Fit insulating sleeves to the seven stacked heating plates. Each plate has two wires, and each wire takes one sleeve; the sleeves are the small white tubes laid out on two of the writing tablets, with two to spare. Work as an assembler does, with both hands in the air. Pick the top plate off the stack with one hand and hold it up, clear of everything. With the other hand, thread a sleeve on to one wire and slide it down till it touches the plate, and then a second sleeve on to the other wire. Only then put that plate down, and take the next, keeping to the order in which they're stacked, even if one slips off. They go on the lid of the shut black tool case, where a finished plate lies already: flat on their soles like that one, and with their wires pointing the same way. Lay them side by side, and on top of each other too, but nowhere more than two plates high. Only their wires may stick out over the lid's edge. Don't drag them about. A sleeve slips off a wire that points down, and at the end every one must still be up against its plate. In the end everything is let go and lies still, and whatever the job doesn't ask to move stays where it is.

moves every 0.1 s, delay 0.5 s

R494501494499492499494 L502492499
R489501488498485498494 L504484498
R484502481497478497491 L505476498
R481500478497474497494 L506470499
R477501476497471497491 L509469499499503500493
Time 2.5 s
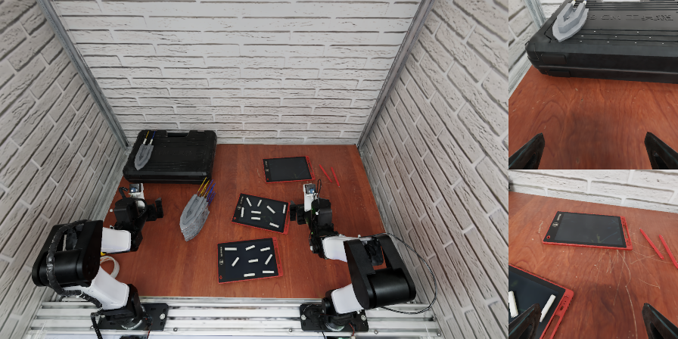C551 R549705378491545589599494513092 L398712382488546588599504512094

R475503475496469497494 L511469497496505500493
R475505473496468497491 L514469495494507500493
R475504473496468498493 L518471494493508499500
R474501473497468498490 L524480490492510499495
R474497475498468498494 L529487486491510500500
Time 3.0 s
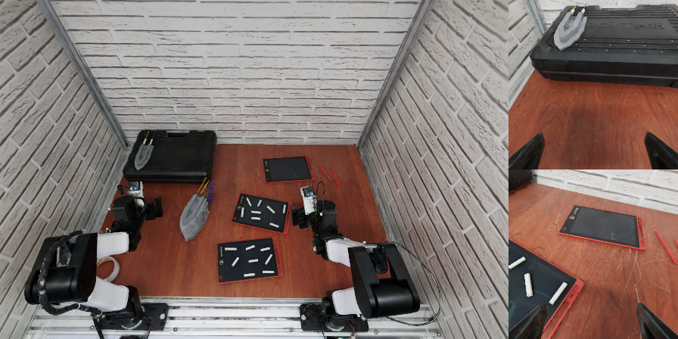C551 R544706373472549583593492536078 L400703380489546588599504510089

R474494476499468499491 L532490484491511500500
R475495475498468499494 L532488485492510500500
R476497473497469499491 L531488486493509500494
R477499471496469499494 L532491485494509500494
R478502470495469499490 L531494484494508500494
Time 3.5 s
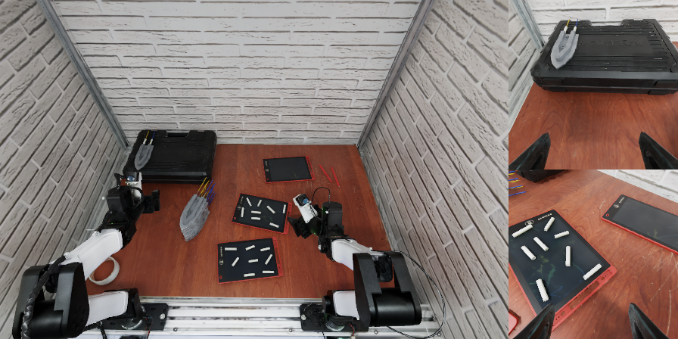C551 R538709364450555567577492564065 L405693378495550587600504503081

R478503468494469499493 L529494484495507500500
R477502467494469500491 L529492486496506500500
R478501466494469500494 L528490487496506500500
R477501465494468500491 L528490488496505499494
R477501464494469501494 L527490488497505499494
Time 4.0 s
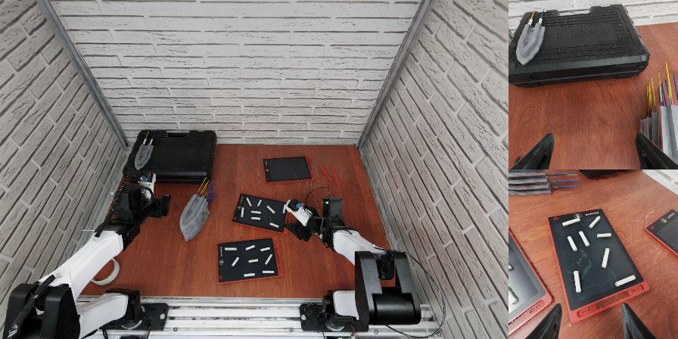C551 R531708357432560543547491588049 L421692371509559580599504486074

R483499470494477502500 L518491491498503499500
R484499471494479502493 L515490492499502499500
R486498474494481502493 L514489494499501499500
R485498476494481502500 L517487494500502499500
R489497480494486503500 L512487497
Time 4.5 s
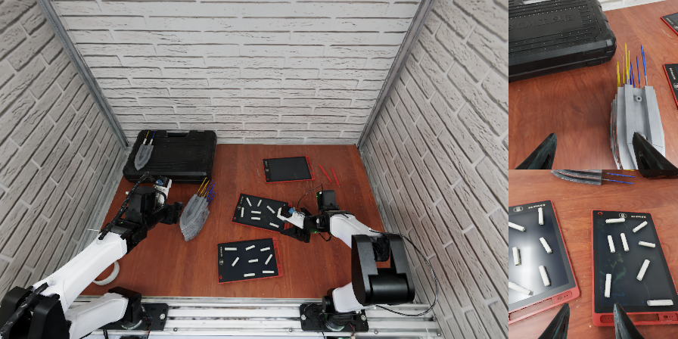C551 R525710350426565515514493599036 L433692366518565574597503475067

R491499481494488503494 L508489498500500499495
R493499484494489503494 L507490498500500499495
R492500485494489503500 L509489498
R493499486494490503500 L510490499501501499500
R493499486494491503500 L509490499500501499500
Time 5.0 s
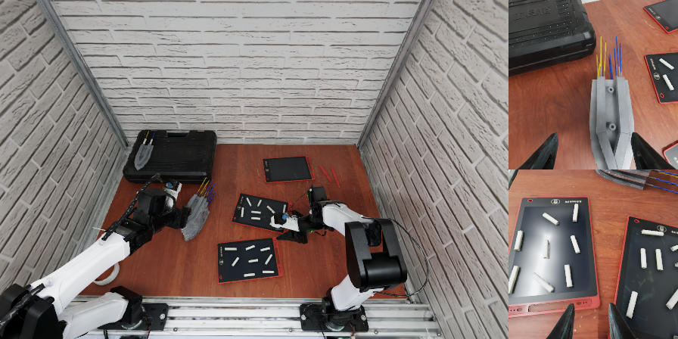C551 R522711345426567500495494600030 L439692362521567571595502470067

R494499486494491503500 L508490500
R494499487494492502500 L508491500500501499500
R495497488494494502500 L505492500
R495496489494496502500 L503492501
R496496489494498502500 L502492502
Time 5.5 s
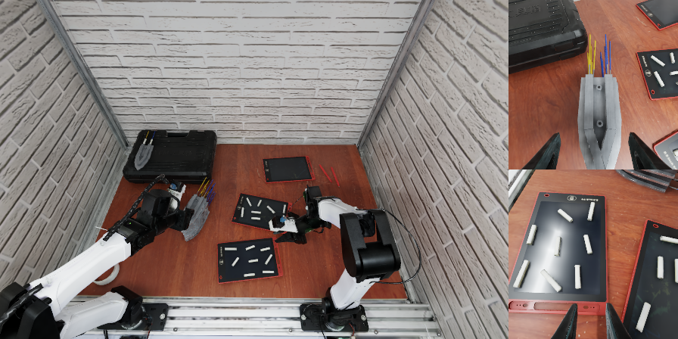C551 R521713343427567491484496599024 L442692361522568569595501468063

R497496489494498502500 L502491503
R497496490494499502500 L502491503
R497496490494499502500 L502491503
R497496491494499502500 L502493502
R497496493496499502500 L501496501
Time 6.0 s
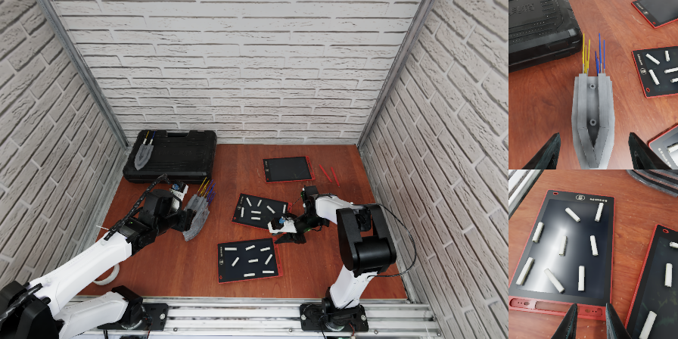C551 R520714343427567487478496597024 L443692360523569568594501467063

R497497496497500502500
R498498498
hold
hold
hold
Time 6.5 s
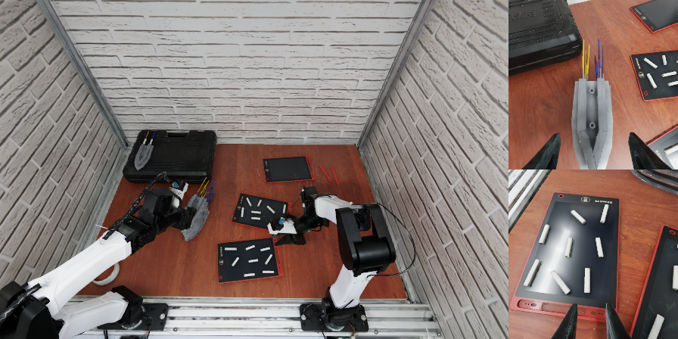C551 R520714340427566483477500597024 L444690361524568569594500467063

hold
R497505500 L501505504
R493509498 L502511508502500500500
R488516496 L503518513503500500494
R487520495 L503521516504500499494
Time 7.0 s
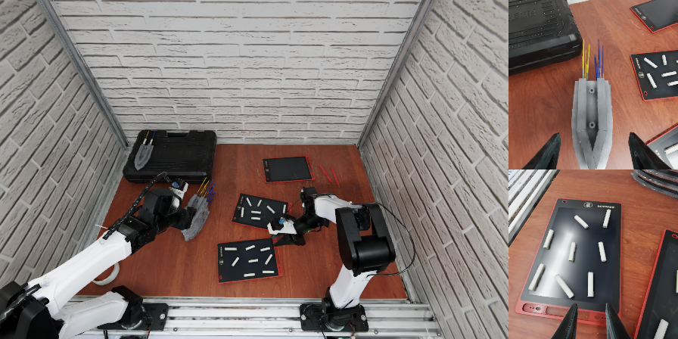C551 R519713340426565482477500597024 L444690361523569569595500467063

R490518497 L502519513503500499500
R492516501 L502516511504500499500
R493514502 L501512510504500499500
R494515501 L499513508504500499500
R494513500 L498514506
R496510501 L498511504
R497509501 L498511503
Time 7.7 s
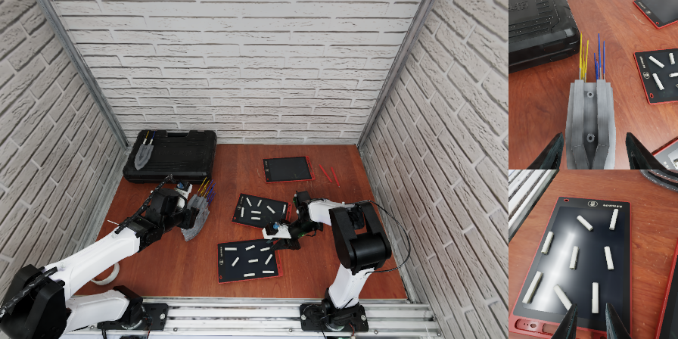C551 R515718337427565480475502597024 L446696365524568569595500468057

R499510501 L498512502
R500512500 L497514500
R500511500 L497514499
R500508500 L497510499
R500505500 L497507500
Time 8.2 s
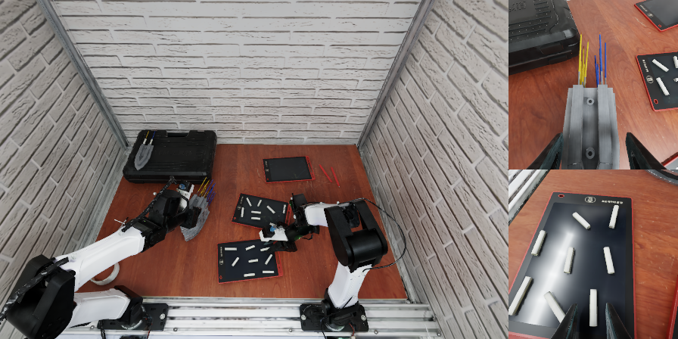C551 R513722337426565481476501597024 L447699367524566571595500468057

R500504499 L497506499
R500504499 L496507499
R500503499 L496508498
R500503499 L497507498
R501503499 L499504499
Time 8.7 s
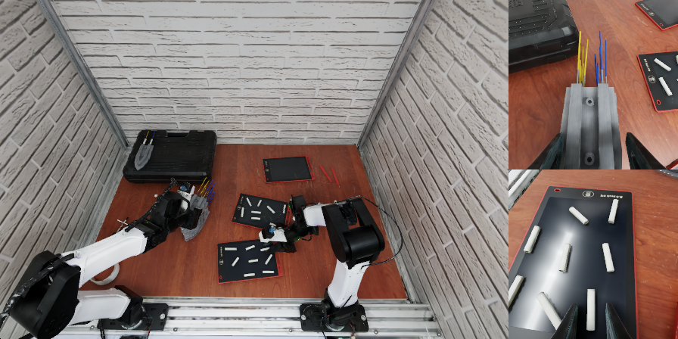C551 R512724338426565482476501597024 L447702367524565572595500468057

R501503499
R502503499
R502503499
R502503499
R502503499
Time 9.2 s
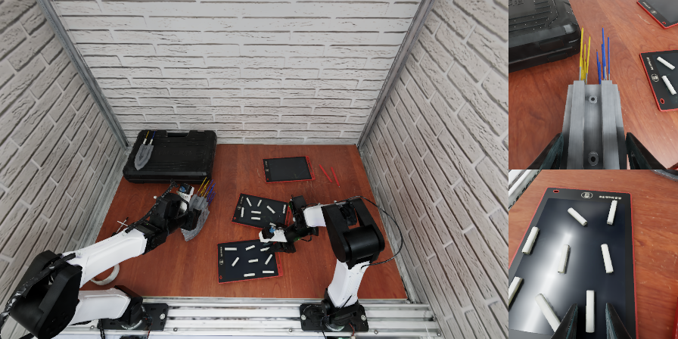C551 R512724338425564482477500597024 L446703367524565572595501468057

R502503499
R502503499
R502503499
R502503499
R502503499
R502502499500500498490 L500501499499500500489
R502502499500500498490 L500501499499500500489
R502502500501500498480 L500501499499500500460
R502502501501500498485 L500501499499500500460
R502502502 L500501499499500500460
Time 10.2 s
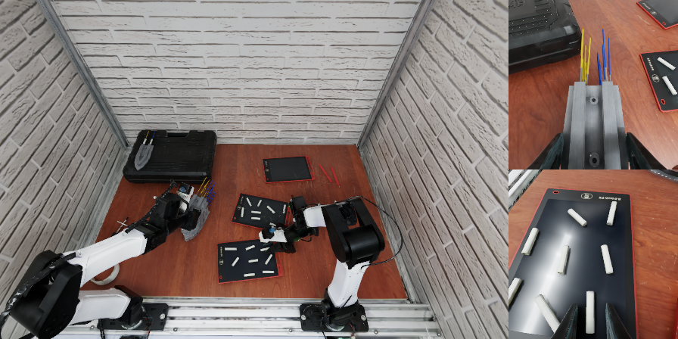C551 R512724337425564482477500597022 L446703367524565572595501468055

R502502502 L500501499499500500460
R502502502 L500501499499500500460
R502494502 L500491499
R502487502 L500481499
R501480503501501498496 L500477498500506500490
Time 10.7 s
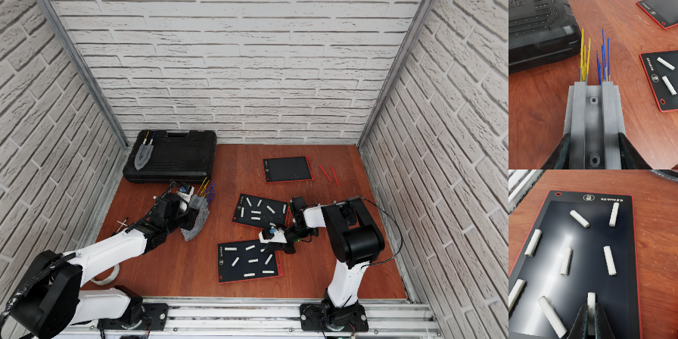C551 R512724337425563482477501597005 L446703367524565572595501468042

R500473503 L501473498502512499490
R496464505500503501496 L502470498504519497490
R491455508500504504496 L505467499506524496490
R486449511500504505496 L509465497508528496490
R484447512499505505496 L512464495510530495490
R482448513498505505496 L513464493511531494490
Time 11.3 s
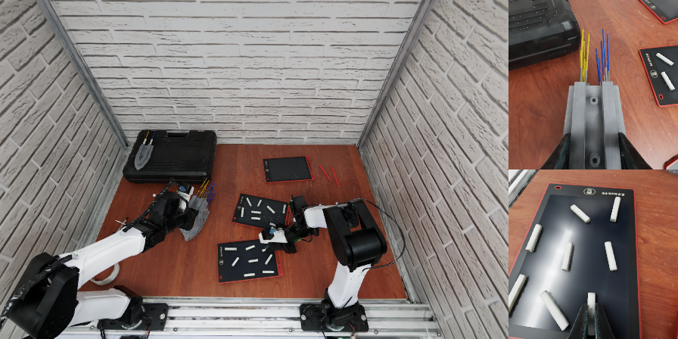C551 R514723337430569483478501597005 L444702365526569567593500463042

R482449513497505505496 L513465492511532494490
R481449515497505505496 L512466491512532494490
R480449516497506506496 L512468490512533494490
R478449516498506506496 L511472489511533494490
R477450516498505506496 L511476487510533494490
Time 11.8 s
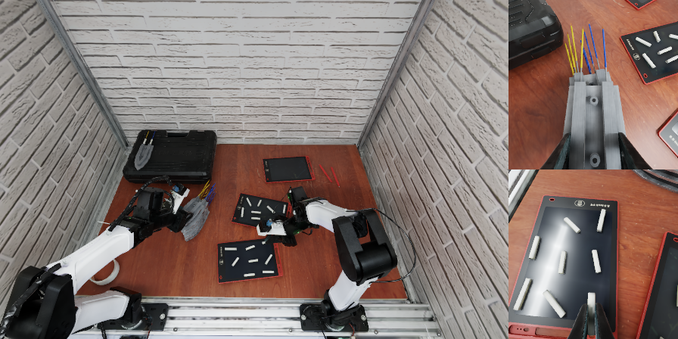C551 R511711342432573488482499598005 L442700361546570555580495440042

R477453514498504506496 L510478485509533494490
R477457513497504506496 L509479484509533493490
R477466510496504505496 L509480483509533493490
R477472507495503505496 L508481482509532493490
R482477504496502506496 L509482485508525493490
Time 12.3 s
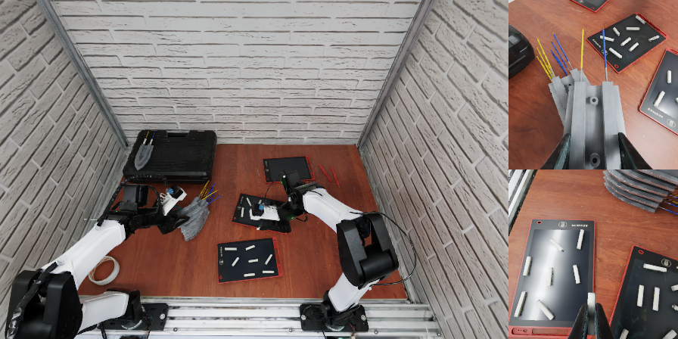C551 R506699349433574493488499599005 L441696357563567541559494420042

R482478503497502506496 L508482485507523493490
R482479502497501507496 L507482485506521492490
R479479503498500507496 L506482487506520492490
R483480502498500508496 L506483490505515492490
R484481502499500508496 L507483492504510493490
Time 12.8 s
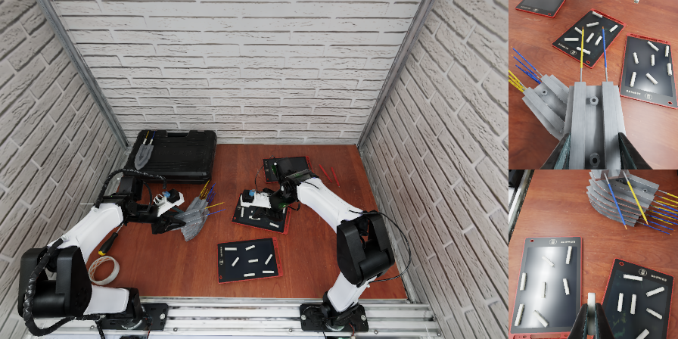C551 R500691354435576495493500600005 L441695352575564517527495404042

R484481502499500508496 L507483496503505493490
R483481502500499508496 L506483499503503493490
R481480503500499509496 L506484500502502493490
R480480504500499509496 L506484501502501493490
R482480504501498509496 L506486501502500494490
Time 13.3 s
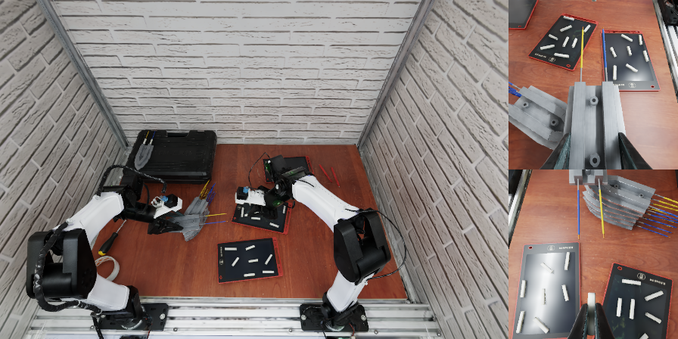C551 R497690354436577495495502600005 L441695349578562505509497400042

R484480504501498509496 L504491500501500496490
R487480504501498510496 L502494500
R488481504501499510496 L501496500
R488481503501498510496 L500497500
R488481503501498510496
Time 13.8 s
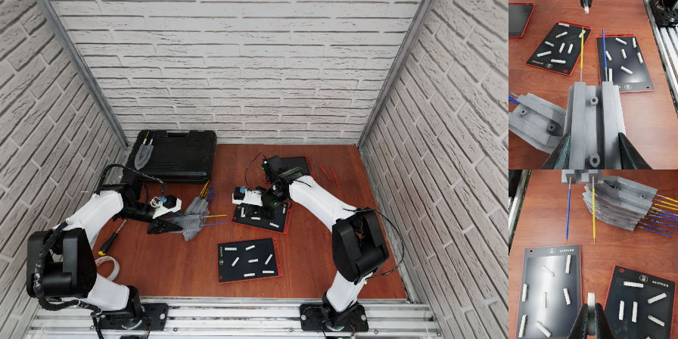C551 R495690354437577495495502600005 L442692349581559505507499400042

R489482502500498509496
R490484500499498508496
R493490498498498506496
R496495497498499504496
R499499497
